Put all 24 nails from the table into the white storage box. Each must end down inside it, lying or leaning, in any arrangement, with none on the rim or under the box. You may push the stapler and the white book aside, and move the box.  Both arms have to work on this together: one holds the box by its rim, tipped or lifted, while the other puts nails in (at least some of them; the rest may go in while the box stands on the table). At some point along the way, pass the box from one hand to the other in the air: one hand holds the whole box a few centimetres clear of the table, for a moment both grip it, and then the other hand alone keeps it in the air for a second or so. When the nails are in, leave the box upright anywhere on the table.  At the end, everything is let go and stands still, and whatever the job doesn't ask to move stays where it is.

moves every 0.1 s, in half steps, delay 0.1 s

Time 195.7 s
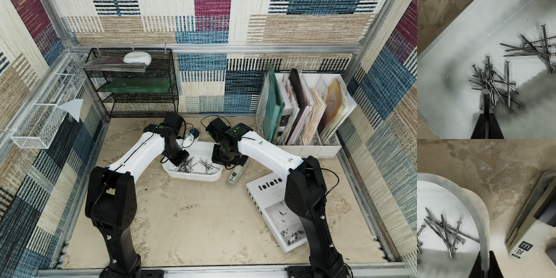C552 R517700377491596525598513485005 L474697379516595528567510427004

L515512544518498491514
L514496540518498491513
L512466531514498492510
L511444524511498494500
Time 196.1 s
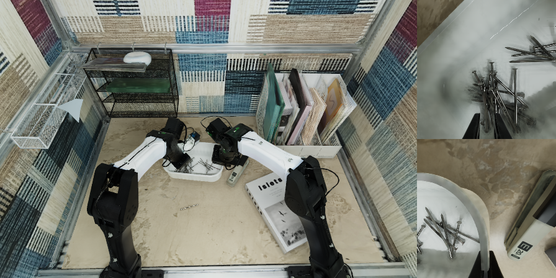C552 R517701377492596525598512484005 L475702381518593531567512427016

L512400506508498494500
L514362492511498494500
L518378432502506499500
L519406376494514502500
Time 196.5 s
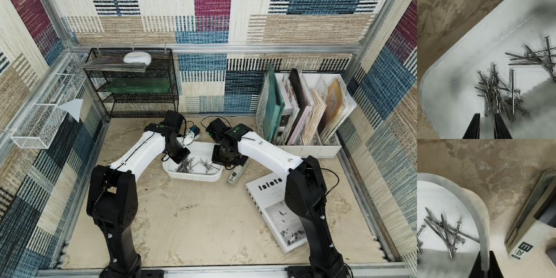C552 R517701377491596525598513484005 L475692382518593532568512427016

L526442329479530512500
L524474308468540520500
L517504321464546528500
L509526333465546533500
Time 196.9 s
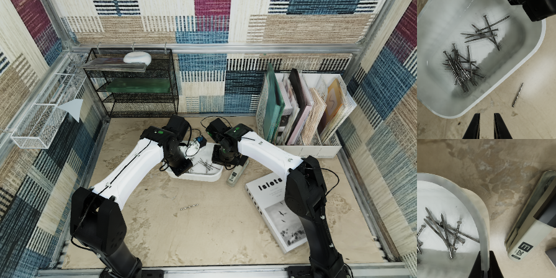C552 R517701377491596525598513484005 L481683357518596520555507417016

L502572386470544533500
L499610437476540531500
L499632483487528523500
L506640511497516512500
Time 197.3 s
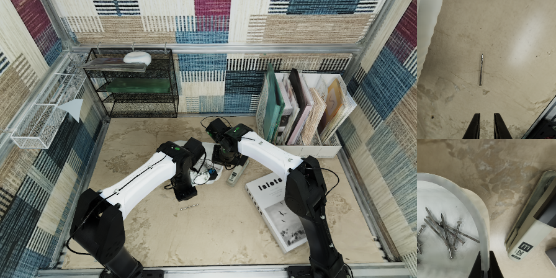C552 R517701377491596525598513484005 L482695337504600497534496406016

L510604523507510502500
L516566530515506496500
L519528534515504493500
L517510528513502494500
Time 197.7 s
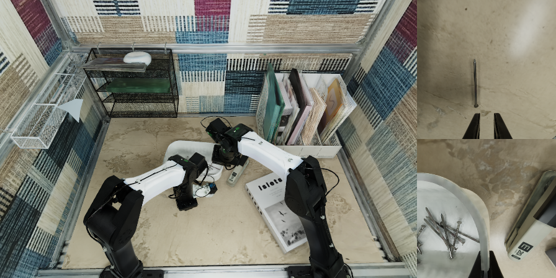C552 R517701377491596525598513484005 L480712336498600492530493405016

L510504520510502497500
L507502512507502499500
L505502509
L505500509
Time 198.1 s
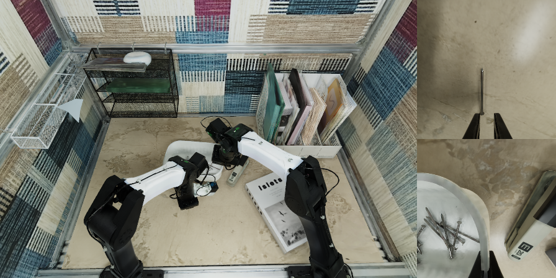C552 R517701377491596525598513484005 L482713338500600497529497404016

L505500506
L504500505
hold
hold
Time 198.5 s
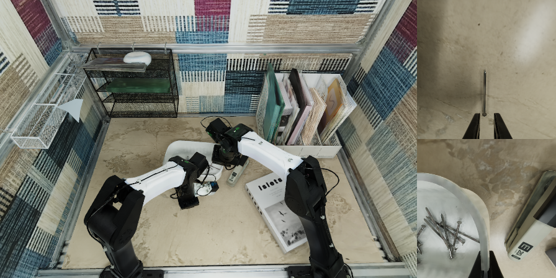C552 R517701377491596525598513484005 L482713339500600498529498404016

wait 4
L498518501
L495536504
L494544502
L493544501
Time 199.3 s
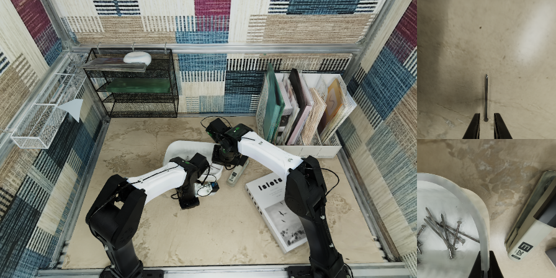C552 R517701377491596525598513484005 L483715340500600499528499404016

L496532501
L500526503
L497522500
L496522498
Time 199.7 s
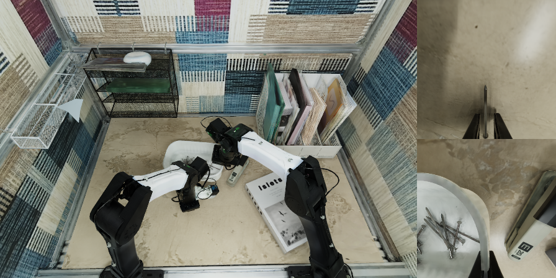C552 R517701377491596525598513484005 L483721340500600499527499404016

L495518497499498498483
L493518495497498500483
L492518493496498501495
L491520492
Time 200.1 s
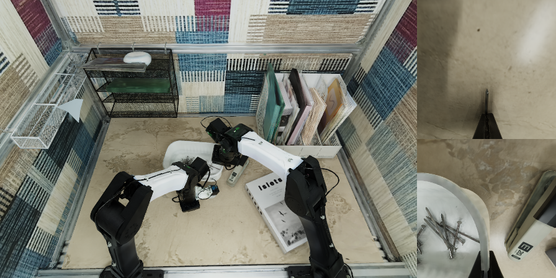C552 R517701377491596525598513484005 L483721340500600500527499404002

L491488492
L491456492
L493418495
L496384498
L495408497
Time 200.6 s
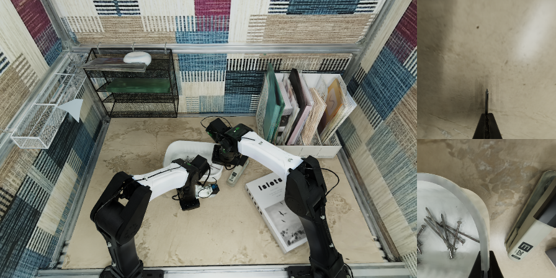C552 R517701377491596525598513484005 L483719340499600497527498404002

L490450487
L486488478
L486498483494498502498
L489498486
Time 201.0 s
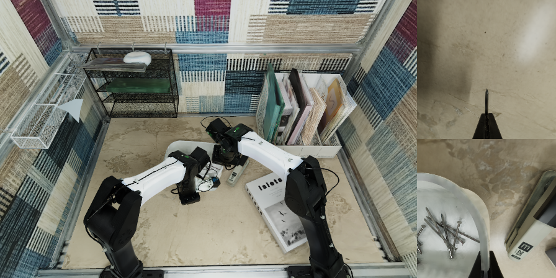C552 R517701377491596525598513484005 L483708341501600500527500404002

L490498487
L490498487
L491498489
L493496491
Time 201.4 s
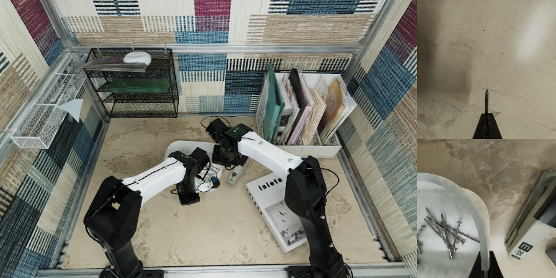C552 R517701377491596525598513484005 L483708341500600499527499404002

L496494495
L498494497
L500494500
hold
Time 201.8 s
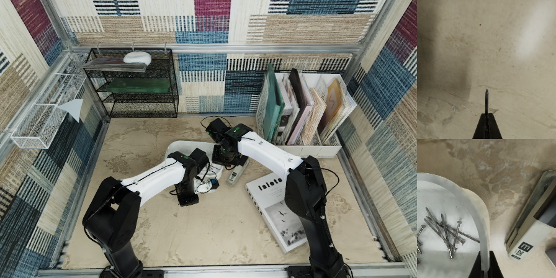C552 R517701377491596525598513484005 L482708340499600498527498404002

hold
hold
hold
L501478502
L501454502502498499498
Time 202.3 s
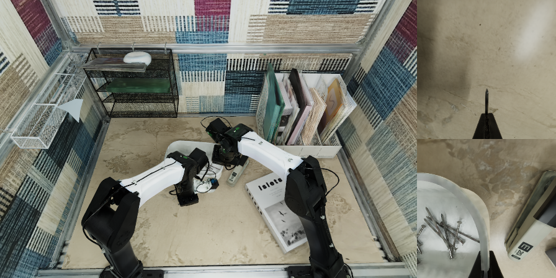C552 R517701377491596525598513484005 L482708339500600498528498404002

L504400505507490492498
L505354509513482484498
L500350533518474481498
L490372551515470480498
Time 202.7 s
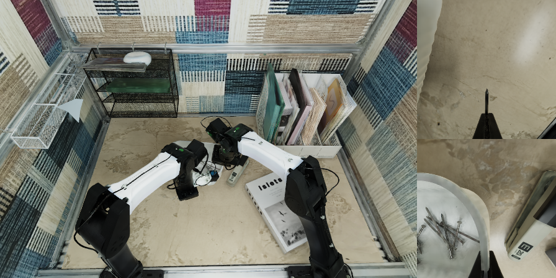C552 R517701377491596525598513484005 L483693341505600503532501405002

L480432597515466480498
L477478633515464480498
L479508664520462480498
L489516684525464477498
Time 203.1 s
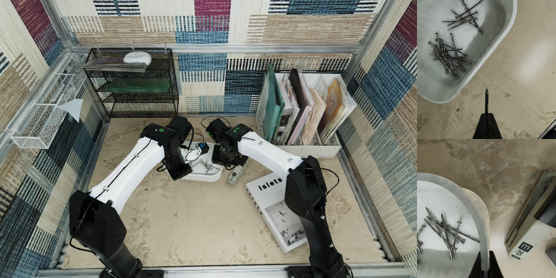C552 R517701377491596525598513484005 L478680356514598515550506414002

L499530671530470479498
L505544652534474481498
L510576604527482486498
L513604571521486488498
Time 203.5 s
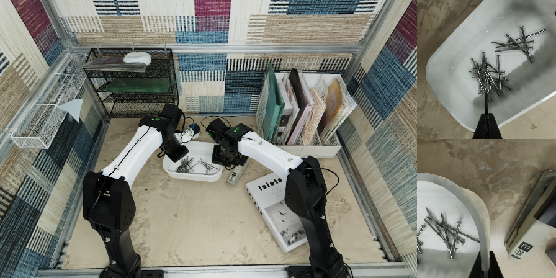C552 R517701377491596525598513484005 L475684376517595525564509423002

L513598546514492492498
L513572543513496494498
L515534544516496495528
L511514540515498496528
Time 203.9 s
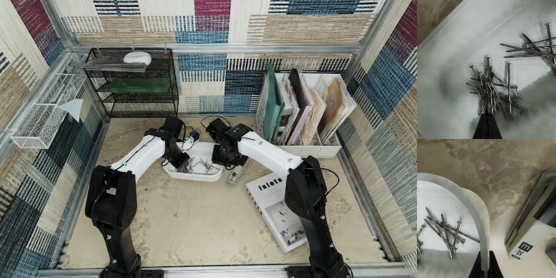C552 R517701377491596525598513484005 L475699380519594530568510427005

L509494521510498497540
L505480503508498497532
L500438474505494493522
L496394450503492490507
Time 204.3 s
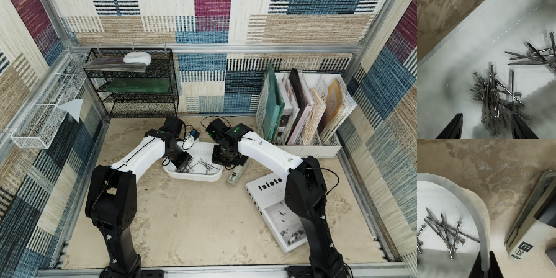C552 R517701377491596525598513484005 L475699381519592533568511428055

L494366428504490486500
L494362415503488485500
L493398394499486483500
L491436375496484482500
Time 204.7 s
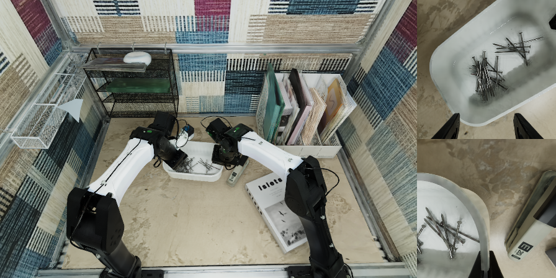C552 R517701377491596525598513484005 L473680370523590536573509432059

L486476356495484484500
L486500346493486485500
L491504369496490488500
L494502393498492491500
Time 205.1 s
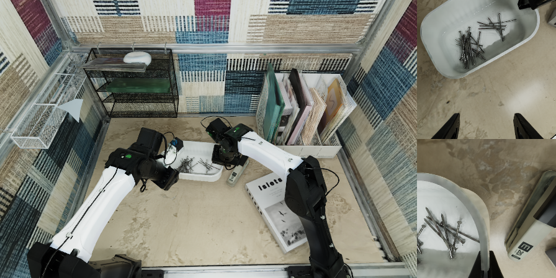C552 R517701377491596525598513484005 L469673346527589537578502437059

L498500430498494494500
L500506454
L501506482
L503508498
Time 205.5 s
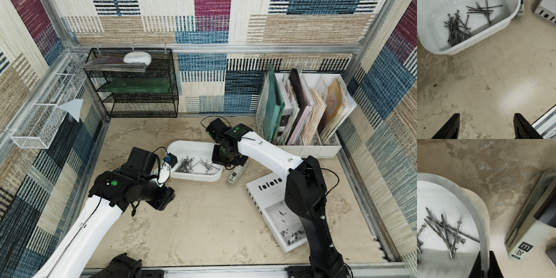C552 R517701377491596525598513484005 L468673332530588537579499439059

L502504506
L503504510
L503502510
L503502510
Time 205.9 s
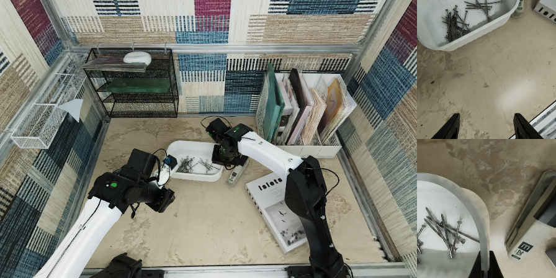C552 R517701377491596525598513484005 L468673331530588536580498440059

L503502510
L501502512
L500502510
L501500507
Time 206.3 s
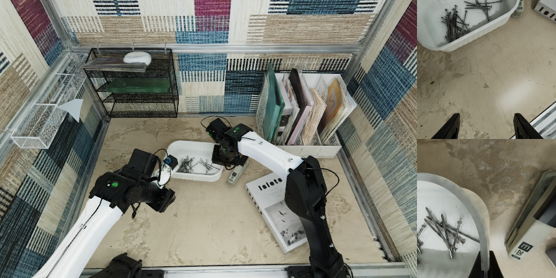C552 R517701377491596525598513484005 L469674332529588536580498440059

L501498504
hold
hold
hold
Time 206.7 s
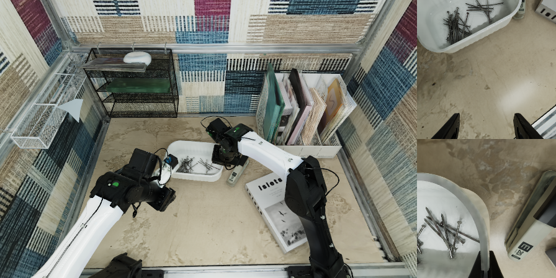C552 R517700377491596525598513484005 L469673332529588537580499440059

R495496494
R489492489
R473488473
R457484455
R448494447
R446504448
R466530466
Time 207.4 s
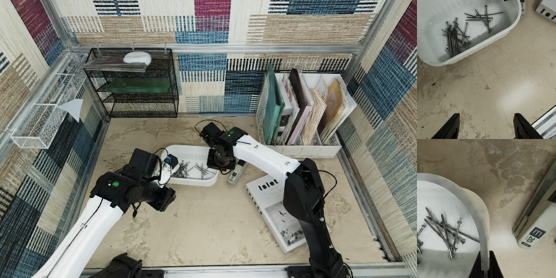C552 R511700370491597524598513486005 L469673332529588537580499440059

R484558482502506499496
R494564499503508498496
R495558509506506501496
R488544514507506502496
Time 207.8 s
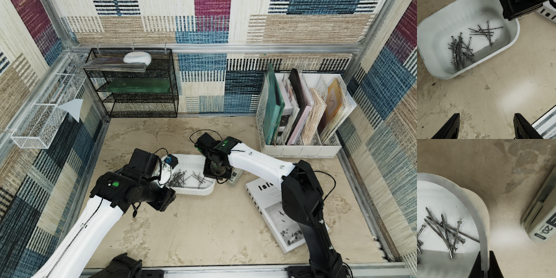C552 R509707365492597522598512486005 L469673332529588537580499440059

R487542513507504502496
R493538508
R497540505
R500538503
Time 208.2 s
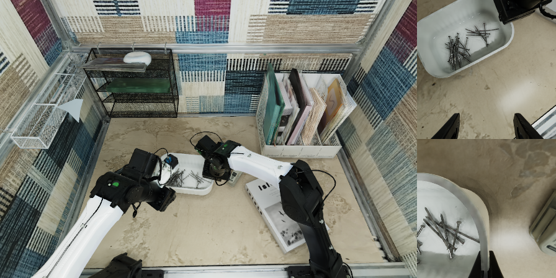C552 R507710367489596525598515485005 L469673332529588537580499440059

R503536500499504493496
R504534499499504493496
R504532499498502494496
R504532499498502494496
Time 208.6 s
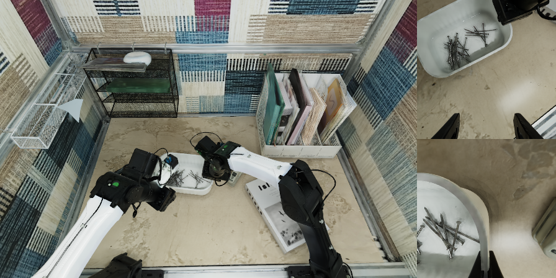C552 R507710367488596526598516485005 L469673332529588537580499440059

R506532498497502492496
R505532496498502491496
R506530498497502492496
R506530498497502492496
R505528496497502492496
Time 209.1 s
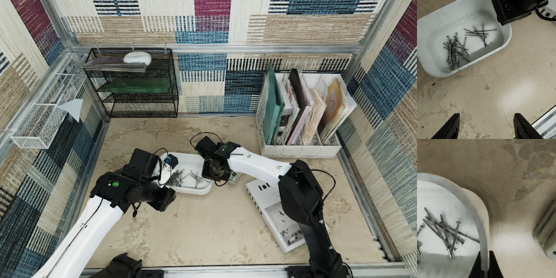C552 R507711368488596526597517485005 L469673332529588537580499440059

R508522494497502492496
R508516494497500492496
R508516494498500494496
R508516494498500494530
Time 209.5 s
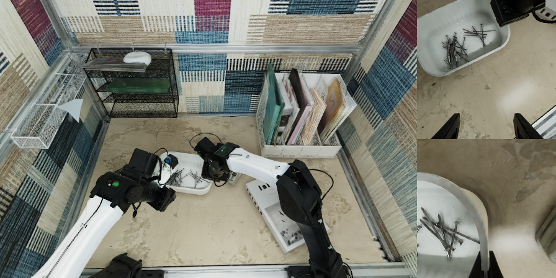C552 R506712368488596527597516484005 L469673332529588537580499440059

R508514494498500494530
R508512494496500495522
R503498495
R500488497
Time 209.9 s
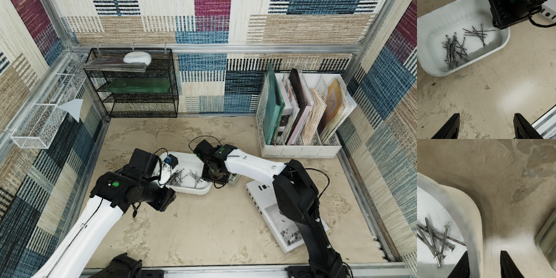C552 R508716367492596525598512484033 L469673332529588537580499440059

R499486498
R499466498
R499446498
R515400490504490502500
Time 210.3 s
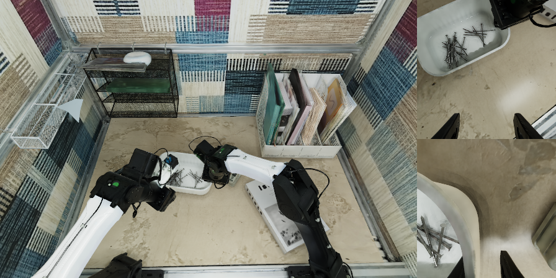C552 R508716366493597524598511483033 L469674332529588537580499440059

R529354482510482503500
R563332463516462500500
R589328451522446498500
R613350439524432491500
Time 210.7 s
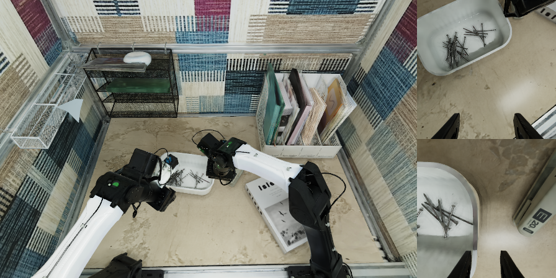C552 R513699362491596526599511493033 L469674332529588537580499440059

R619372437524424489500
R624402438526420487500
R626420431527418489500
R628450420526420495500
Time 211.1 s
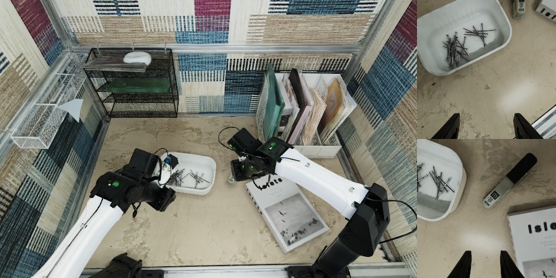C552 R533679352485593534596506526033 L469674332529588537580499440059

R627466418524422499500
R607482426518438501500
R584484439514452504500
R548490454507464505500
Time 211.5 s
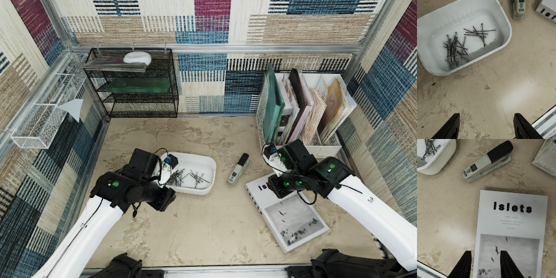C552 R557675340479590539586499551033 L469673332529588537580499440059

R528496465502472503500
R505496478501480504500
R494496487501484504500
R489494493501488507500
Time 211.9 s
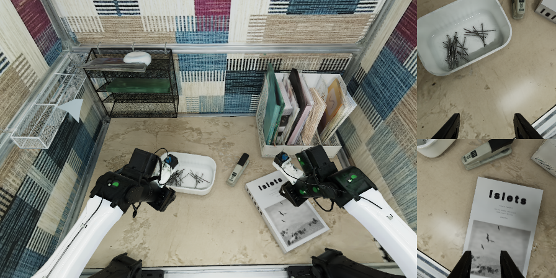C552 R564675335476590537581497559033 L469673332529588537580499440059

R490492497502490509500
R490492497502492509500
R490492497503494508500
R490492497502494506500
